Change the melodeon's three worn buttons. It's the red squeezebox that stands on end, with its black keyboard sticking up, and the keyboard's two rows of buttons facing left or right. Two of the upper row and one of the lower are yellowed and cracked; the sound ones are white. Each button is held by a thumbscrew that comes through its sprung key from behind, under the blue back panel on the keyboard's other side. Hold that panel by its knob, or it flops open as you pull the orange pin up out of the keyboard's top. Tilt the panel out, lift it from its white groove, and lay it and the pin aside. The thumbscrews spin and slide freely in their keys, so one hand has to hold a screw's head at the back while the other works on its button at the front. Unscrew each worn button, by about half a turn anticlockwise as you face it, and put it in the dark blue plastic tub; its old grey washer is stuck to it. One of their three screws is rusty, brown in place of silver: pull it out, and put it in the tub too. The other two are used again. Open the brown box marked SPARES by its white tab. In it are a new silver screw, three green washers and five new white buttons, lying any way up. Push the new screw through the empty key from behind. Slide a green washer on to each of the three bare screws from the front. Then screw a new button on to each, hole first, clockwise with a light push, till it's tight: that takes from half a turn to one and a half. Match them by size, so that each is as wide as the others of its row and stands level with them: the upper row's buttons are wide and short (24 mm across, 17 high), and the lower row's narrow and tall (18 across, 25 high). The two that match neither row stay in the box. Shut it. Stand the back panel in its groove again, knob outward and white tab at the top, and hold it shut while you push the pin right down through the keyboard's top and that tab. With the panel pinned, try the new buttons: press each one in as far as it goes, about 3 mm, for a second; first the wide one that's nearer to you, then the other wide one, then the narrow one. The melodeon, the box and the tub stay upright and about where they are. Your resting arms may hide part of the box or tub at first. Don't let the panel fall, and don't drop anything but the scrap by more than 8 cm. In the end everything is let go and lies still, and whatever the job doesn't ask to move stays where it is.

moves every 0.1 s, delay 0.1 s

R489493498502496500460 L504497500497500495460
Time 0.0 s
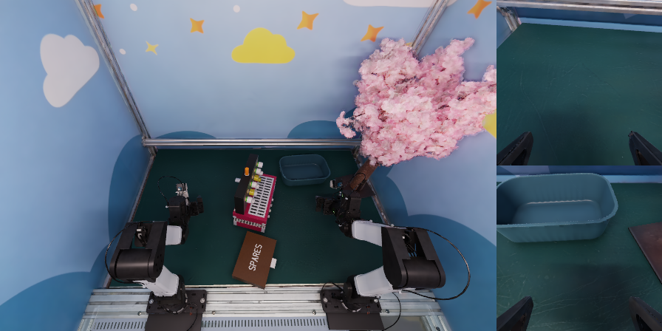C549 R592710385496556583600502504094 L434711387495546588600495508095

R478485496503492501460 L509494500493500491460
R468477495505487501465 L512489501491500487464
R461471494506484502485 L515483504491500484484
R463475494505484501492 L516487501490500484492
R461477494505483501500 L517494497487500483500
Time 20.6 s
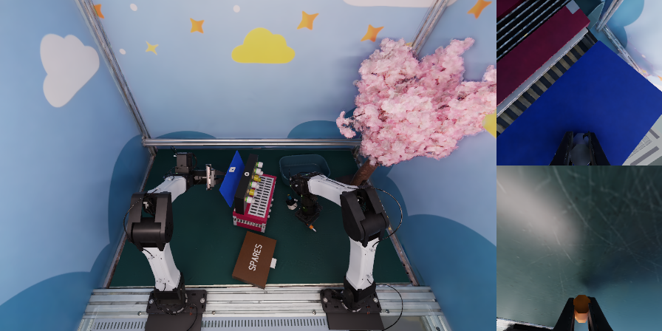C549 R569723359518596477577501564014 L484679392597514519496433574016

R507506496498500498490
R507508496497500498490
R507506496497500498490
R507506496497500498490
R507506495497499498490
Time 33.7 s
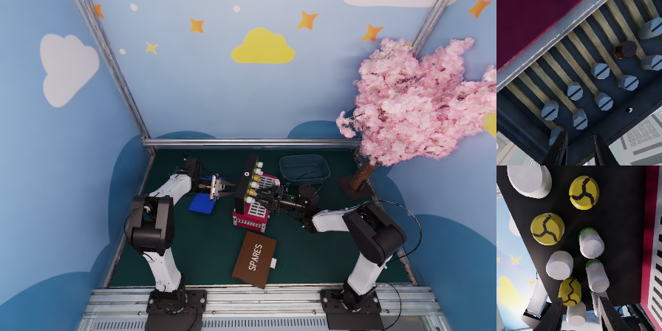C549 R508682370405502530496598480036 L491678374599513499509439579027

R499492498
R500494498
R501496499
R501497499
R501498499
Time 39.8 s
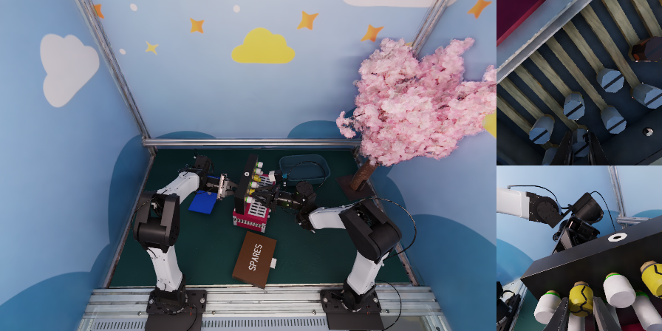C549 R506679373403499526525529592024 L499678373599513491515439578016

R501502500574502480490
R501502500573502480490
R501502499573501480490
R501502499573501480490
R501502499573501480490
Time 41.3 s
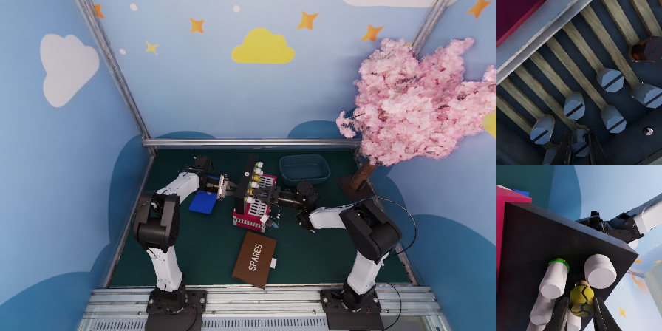C549 R506676371403500525491407464024 L499678373599513491515439577016

R513502494
R515501494
R515501494
R513501495
R510499495
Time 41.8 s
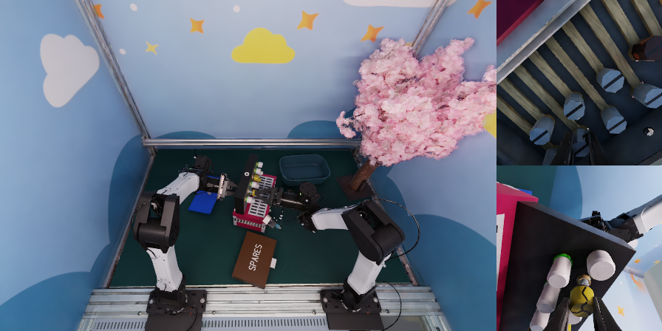C549 R508676370403500526490407463024 L499678373599513491515438577016

R508499496
R507499496
R506499497
R506499497
R505498498
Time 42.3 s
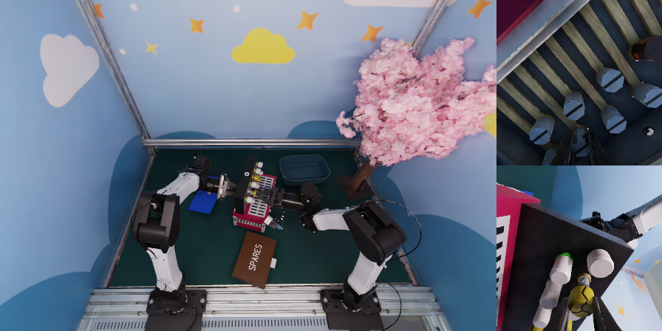C549 R510677370403501526489407464024 L499678373599513491515438577016

R503497498
R501498499
hold
hold
hold
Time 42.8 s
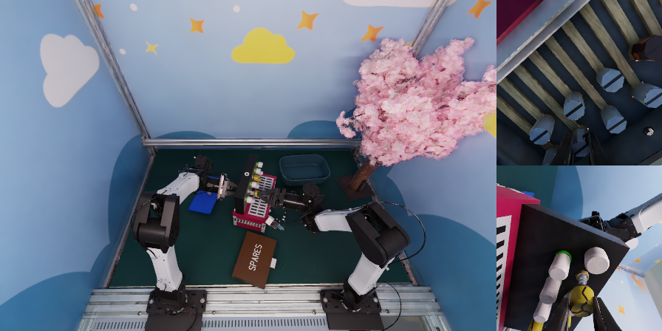C549 R510676369403501526489407465024 L499678373599513491515438577016

R509500500
R518500500498501501490
R526501511492504502490
R528500522487507503490
R520499520488506503490
R518501524485507503490
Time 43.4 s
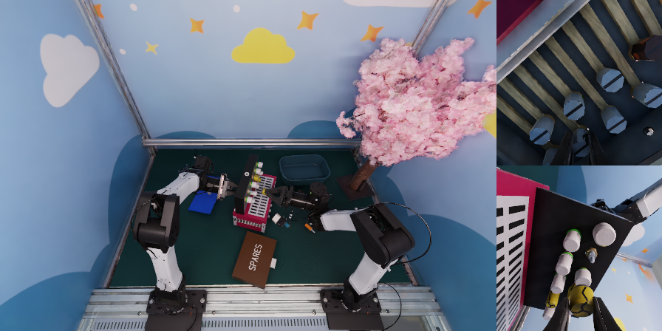C549 R519678374405502532488404473024 L499678373599513491515438577016

R517502528482507503490
R519503534479509504490
R520506537476510504490
R517513535473510504490
R516518535471510503490
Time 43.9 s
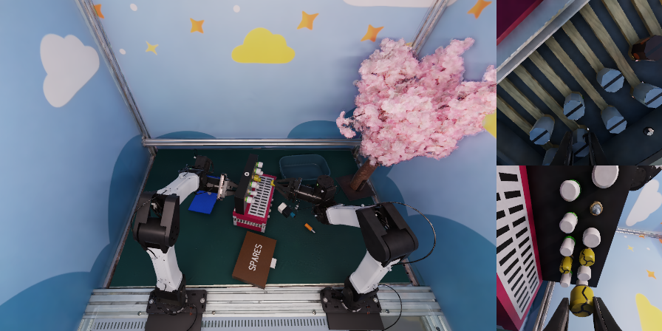C549 R529677385410507542492400498024 L499678373599513491515438577016

R515520535471511503490
R516521535471511502490
R515522533470511502490
R515523532470511502490
R515524530470511502490
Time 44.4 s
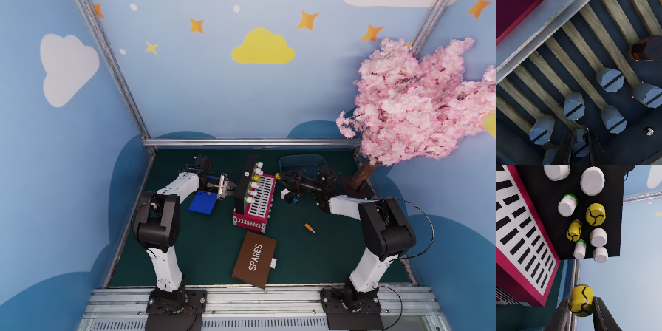C549 R535681397415517549496404527024 L499678373599513491515438577016

R515526529469511502490
R515526528469511502490
R515526527469511502490
R515526525469511502490
R515527524469511502490
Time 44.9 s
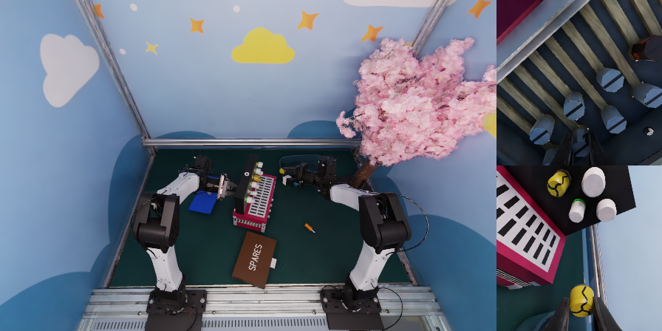C549 R541686408421531552504417556024 L499678373599513491515438577016

R515527523469511502490
R515527521469510501490
R515528520469510501490
R515528518469510501490
R515529516468510501490
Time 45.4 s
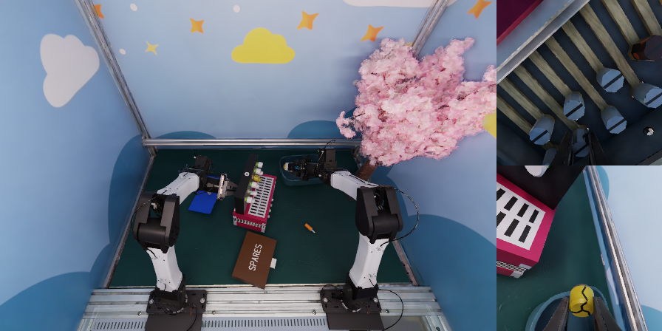C549 R548692419427547549516441579024 L499678373599513491515438577016

R515529515467510501490
R515529513467510501490
R516530511467510501490
R516530509467510501490
R516531507467510501490
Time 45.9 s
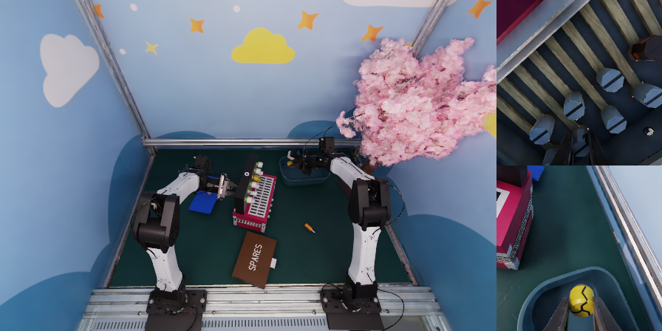C549 R554696427431559542526466590024 L499678373599513491515438577016

R515530505468510501490
R514529502469509501490
R510532497474507501490
R506534493480504500490
R503534490484502500490
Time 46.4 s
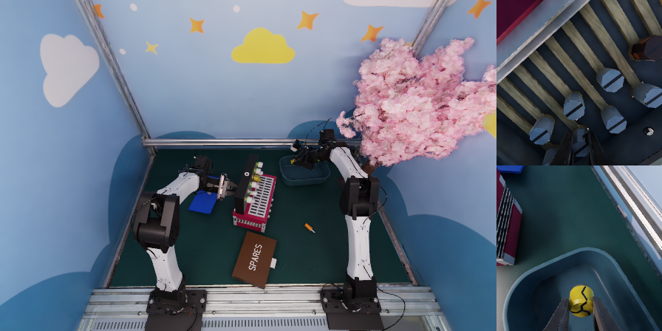C549 R560703432435569531538494593024 L499678373599513491515438577016

R501527494489501500490
R500522497493501500490
R500519498495501500490
R500520499496500500490
R499523499496500500490
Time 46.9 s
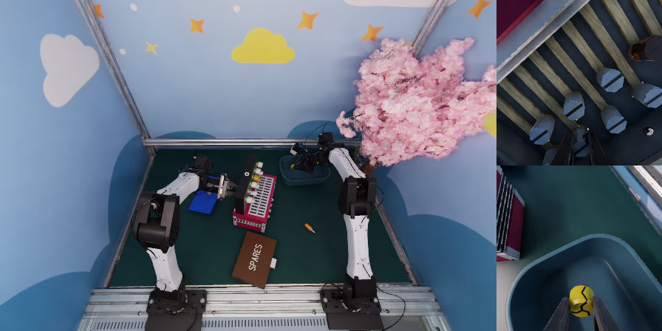C549 R560707430435571527539501592024 L499678373599513491515438577016

R499525499497500500490
R499525499496500500490
R499522499497500500490
R499516501
R499516500
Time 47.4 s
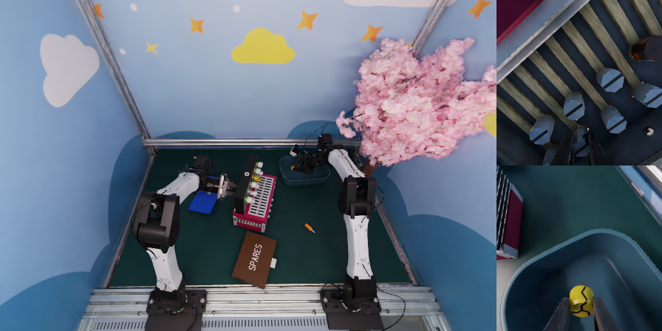C549 R560710430435572526539501592024 L499678373599513491515438577016

R499515500
R499515499497499501490
R499514499497499501490
R499512499
R499503500
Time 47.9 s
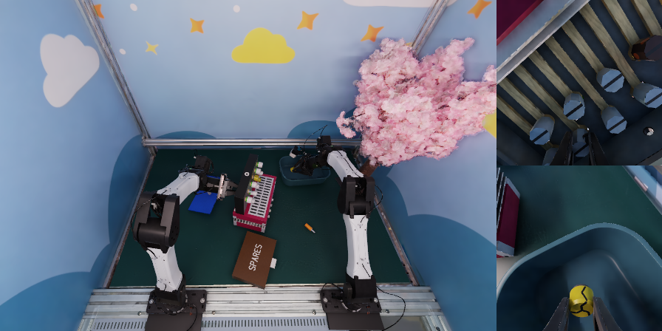C549 R560715430435572524539504592024 L499678373599513491515438577016

R499495500
R499492501
R499493500
R499494500
R500495500
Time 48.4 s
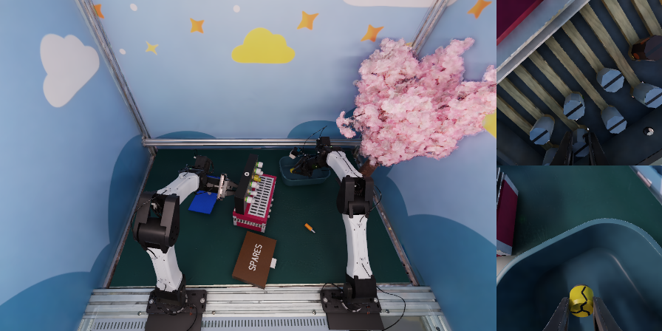C549 R560715430435572524539504592024 L499678373599513491515438577016

R500496499
R500497500
hold
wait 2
R500499500500500499522
R500499500500500499522
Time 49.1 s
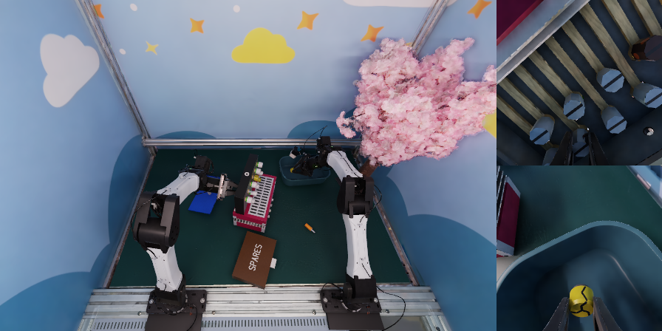C549 R560714430435572524538504592025 L499678373599513491515438577016

R500499500500500500519
hold
hold
hold
R500491500
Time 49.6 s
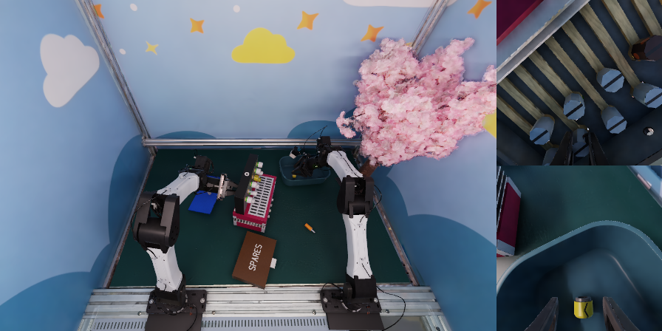C549 R560714430435572524538504592044 L499678373599513491515438577016

R500483500
R500468500
R500458499
R497467485498500499500
R495487470495500498500
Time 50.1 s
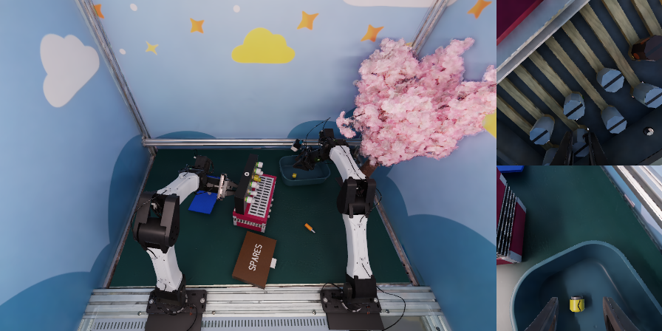C549 R560698433435570529538497592044 L499678373599513491515438577016

R492508453491500497500
R491502455497500496500
R489492465503500496500
R489488469506500496516
R490492469506501496516
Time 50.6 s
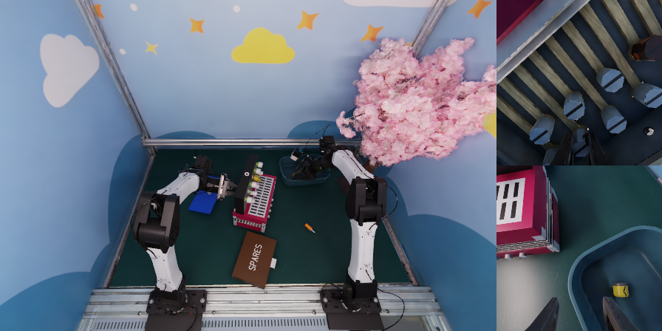C549 R557701412436574519536508593052 L499678373599513491515438577016

R491498464504501495509
R494499475503501496500
R493499475503501496500
R494500472503502496500
R492503460501502495500
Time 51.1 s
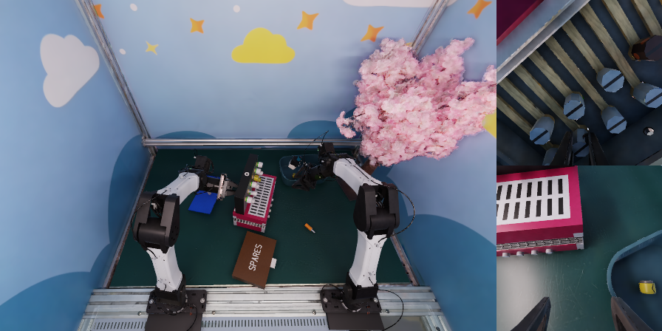C549 R554701400438576519535506593060 L499678373599513491515438577016

R493499471502502496500
R493498473503502496500
R494501471502502496500
R493505460500502495500
R494503469501502496500
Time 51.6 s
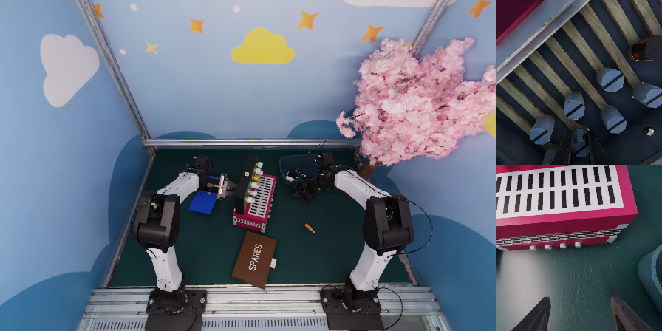C549 R550701383440578517534505594060 L499678373599513491515438577015

R495502470501502496500
R495503469501503496500
R494506460500502495500
R495504469500502496500
R495504470501503496500
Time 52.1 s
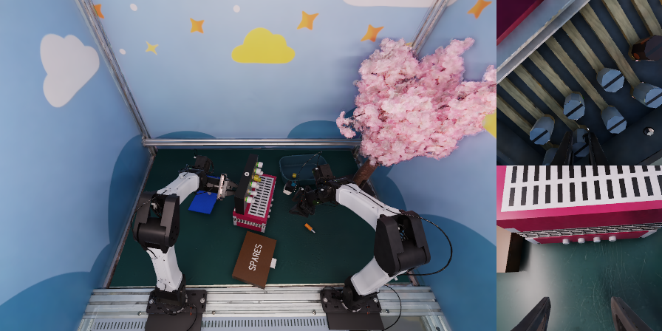C549 R547701368443580516532504595060 L499678373599513491515438577015

R496506468501503496500
R494508459499503495500
R496505470500503496500
R497505471500504496500
R498508467499504496500
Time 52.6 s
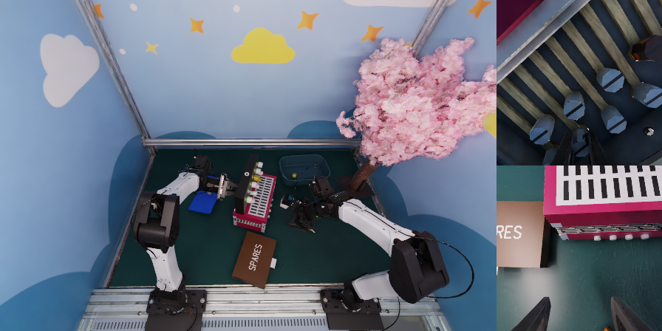C549 R544701355445582516531503595060 L499678373599513491515438577015

R496510459499503495500
R497507469500504496500
R498507470499505496500
R499510468499505495500
R497511460498504494500
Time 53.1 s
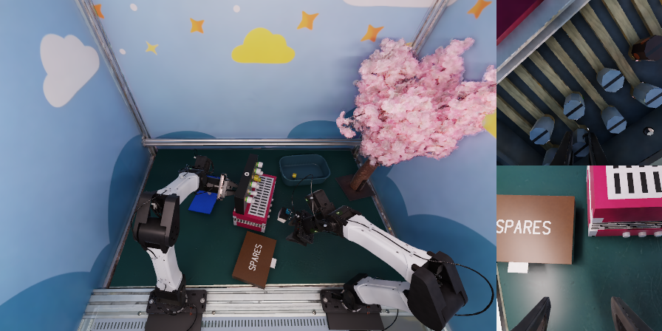C549 R540701340447583515529502596060 L499678373599513491515438577015

R500509469499505495500
R501510471498506495500
R501512469498507494500
R500512465498506494500
R501511468499506495500
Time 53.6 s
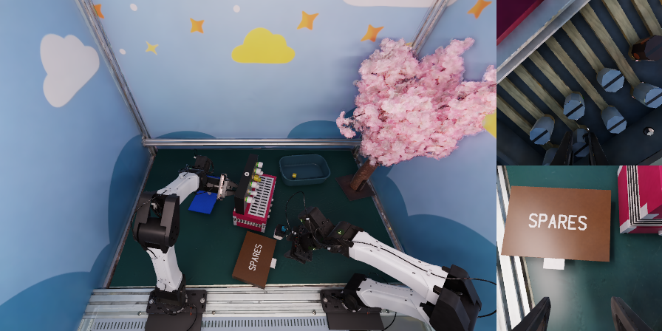C549 R536702325449585512526502597060 L499678373599513491515438577015

R503512477499508495500
R503512483500508495500
R504512489500508496500
R503513497501507497500
R502514503501507498500
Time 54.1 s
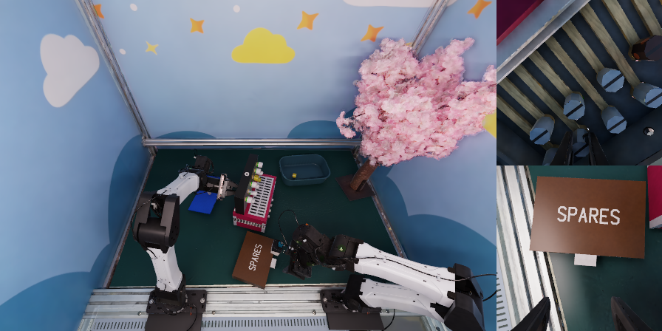C549 R535704316452587511527503596060 L499678373599513491515438577015

R500515506502506498500
R498514506502504499500
R497513506502504499500
R496513506503503500500
R495513506503503500500
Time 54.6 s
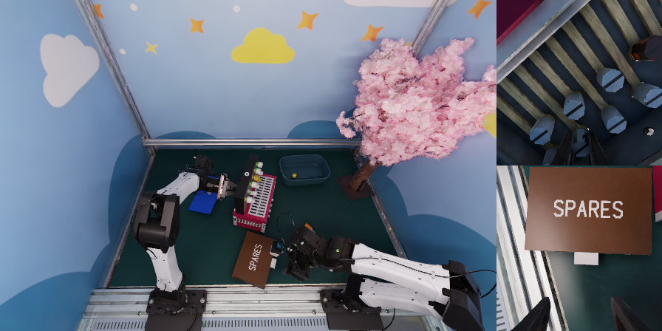C549 R534707316454588511530503595060 L499678373599513491515438577015

R497511506503503500500
R498508506503503501500
R499505505503503501500
R500506505502503500500
R501505505502503500500
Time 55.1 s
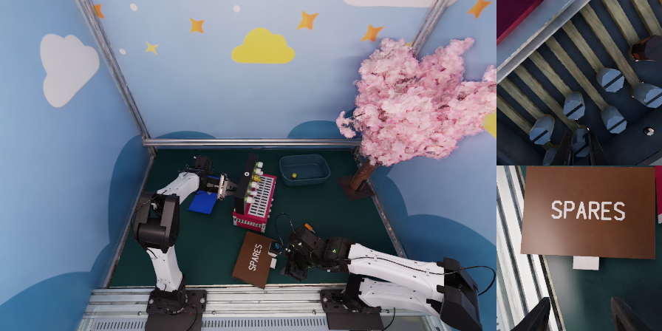C549 R534709316454588511530503595060 L499678373599513491515438577015

R501505505502503500500
R501505504502503500500
R500503503
R500501502
hold
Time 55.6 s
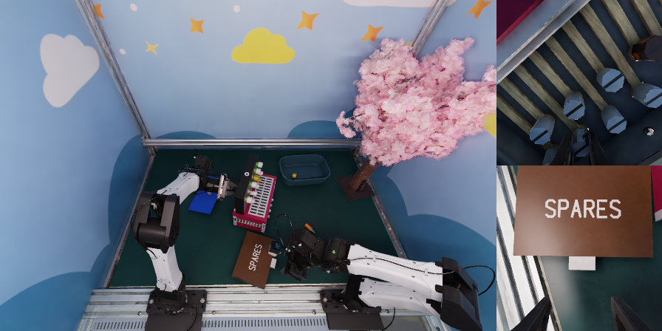C549 R534710317454588514532502595060 L499678373599513491515438577015

hold
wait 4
R497503500
R494506501
R490511503
R487513505500501500500
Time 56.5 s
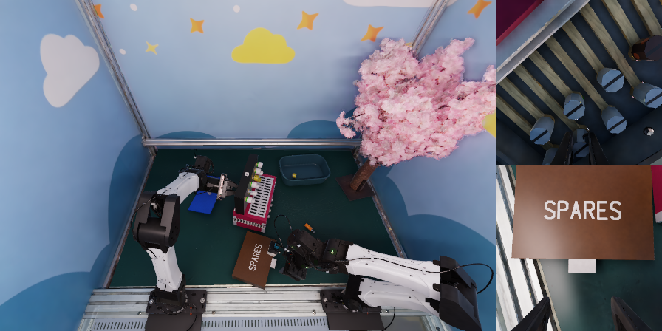C549 R533712317455588514532502595060 L499678373599513491515438577015

R487510505
R488508505502502502500
R490506505502502503500
R492506505
R493505505
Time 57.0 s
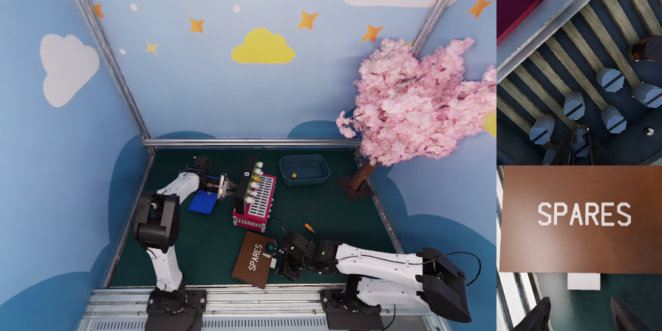C549 R530716318455588514533501594060 L499678373599513491515438577015

R493505504
R493506504
R494507503
R495505503
R497502502
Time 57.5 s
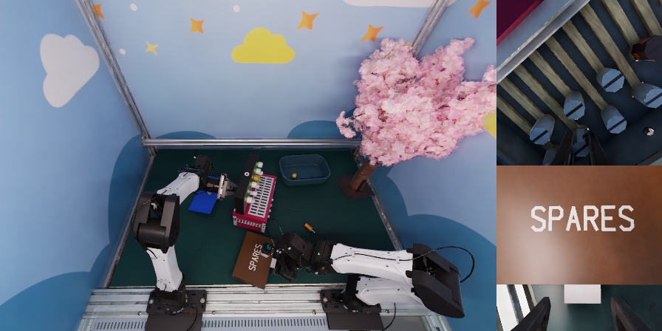C549 R528719319455588515533501594060 L499678373599513491515438577015

R498500502
hold
hold
hold
R500501501500500500471
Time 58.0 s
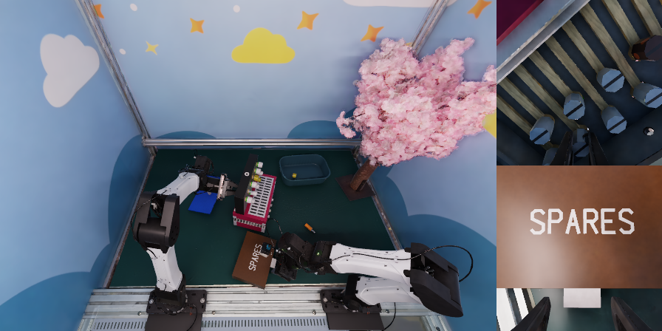C549 R527719319454587515534501594060 L499678373599513491515438577015

R500501501500500499471
R500501500500500499484
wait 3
R500493500500500499506
R500485501
R499477501
